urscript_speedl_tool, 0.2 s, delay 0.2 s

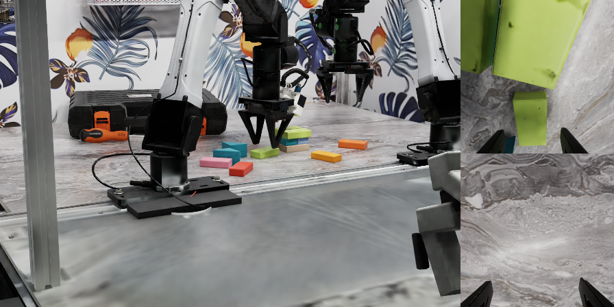R 281 277 1794, 0 100 0, 97 0 23, 81. L 75 323 1505, 0 100 -1, 71 -1 -71, 53. Camera 360, 0 23 97, 100 0 0

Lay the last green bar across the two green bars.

speedl(in_tool([0.000, 0.000, 0.000, 0.00, 0.00, 0.00]), a=5) # right
rq_move(28) # right
speedl(in_tool([-0.001, 0.003, 0.024, 0.00, 0.01, 0.00]), a=5) # left
rq_move(110) # left
